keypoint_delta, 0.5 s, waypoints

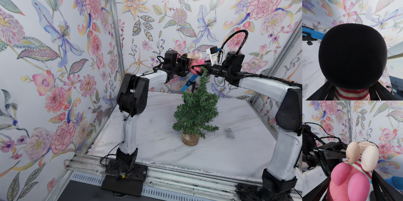R 264 268 708, -75 2 66, 66 2 75, 73. L 238 275 737, 81 3 58, 2 -100 2, 63. Camera 653, 0 59 80, 100 0 0

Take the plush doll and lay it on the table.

R500500500525501528471499468 L499499500501469501500530500
